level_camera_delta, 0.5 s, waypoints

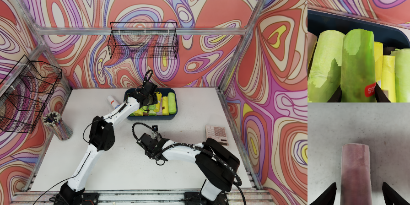R 8 839 376, -1 84 54, 100 -2 5, 71. L -16 782 665, 20 75 64, 96 -27 2, 35. Camera 885, 0 77 63, 100 0 0

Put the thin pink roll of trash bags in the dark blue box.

R495532501498498501458 L498523505501502498465
